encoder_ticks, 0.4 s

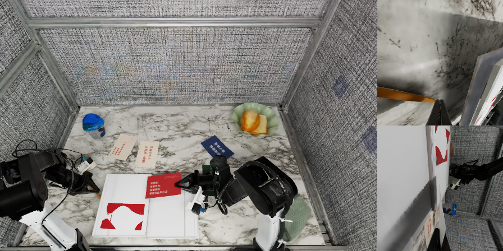R joints 28 108 29 57 -58 -108, 244 -10 82, 3 97 -22, 2 22 97, 1. L joints 26 106 58 -61 31 29, 244 325 32, -3 -59 -81, 4 -81 59, 0. Camera -124 -53 888, 64 0 -77, 0 -100 0
2371,3277,2373,2695,1391,820,1,2343,3255,2709,1349,2397,2380,0

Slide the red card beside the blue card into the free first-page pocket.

2379,3323,2363,2773,1411,843,0,2313,3240,2668,1392,2452,2367,0
